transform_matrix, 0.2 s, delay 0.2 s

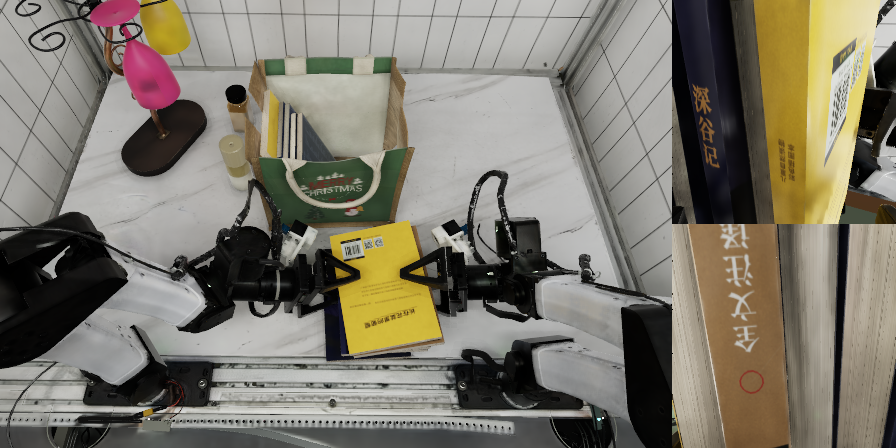R 149 -127 74, 5 97 -25, -5 -25 -97, 92. L 145 -12 73, 9 -94 -33, 5 -33 94, 92. Camera -118 0 752, 49 0 -87, 1 -100 0
right matrix: 0.998 -0.046 0.049 0.149 -0.059 -0.250 0.967 -0.127 -0.032 -0.967 -0.252 0.074; gripper: 0.092
left matrix: 0.995 0.046 0.093 0.145 0.103 -0.326 -0.940 -0.012 -0.013 0.944 -0.329 0.073; gripper: 0.092

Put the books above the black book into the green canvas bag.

right matrix: 0.999 -0.003 0.038 0.153 -0.038 -0.215 0.976 -0.123 0.005 -0.977 -0.215 0.091; gripper: 0.080
